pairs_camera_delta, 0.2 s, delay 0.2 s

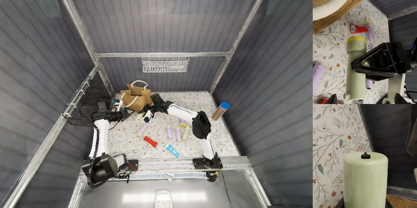R -120 81 811, -86 37 35, -50 -75 -43, 35. L -181 66 738, 71 -10 70, 59 -47 -66, 61. Camera 875, -1 -63 -77

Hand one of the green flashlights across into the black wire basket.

R: position x=-7 y=-29 z=-24 rotation rx=+4.6 ry=-5.9 rz=+3.1 grip=-15 | L: position x=+9 y=+11 z=-5 rotation rx=-1.3 ry=+4.4 rz=+0.0 grip=+1
